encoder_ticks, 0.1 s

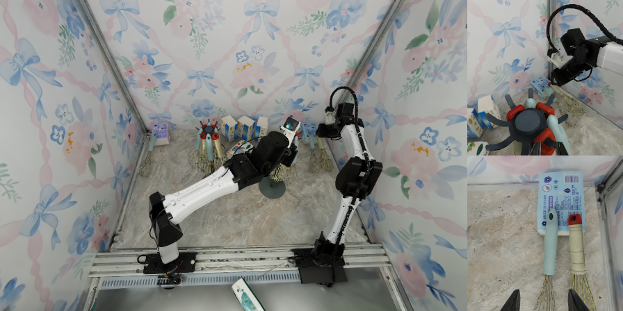R joints -14 125 121 -50 -8 -10, 547 -423 193, 59 -1 -81, -4 -100 -2, 39. L joints -63 102 109 -21 -21 -5, 298 -143 420, 72 -65 -23, -67 -75 1, 14. Camera -130 79 913, 60 -5 -80, -4 -100 3
1886,3472,3429,1475,1953,1939,39,1336,3206,3293,1807,1808,1986,14

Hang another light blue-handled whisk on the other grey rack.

1890,3558,3502,1417,1986,1950,40,1332,3226,3309,1772,1810,1987,13
